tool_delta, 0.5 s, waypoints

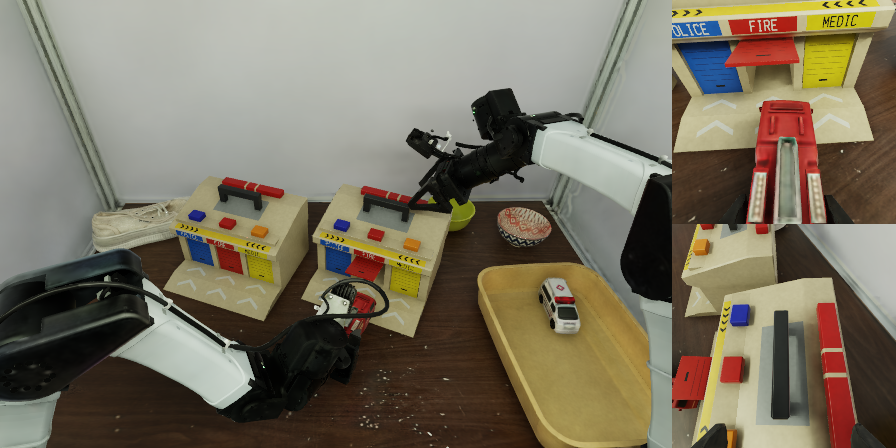R 159 459 664, -69 66 30, 40 1 92, 68. L 16 603 462, 40 40 82, 89 3 -45, 41. Camera 669, 0 63 78, 100 0 0

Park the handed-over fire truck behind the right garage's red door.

R500500500500500500501 L517488522504504495459
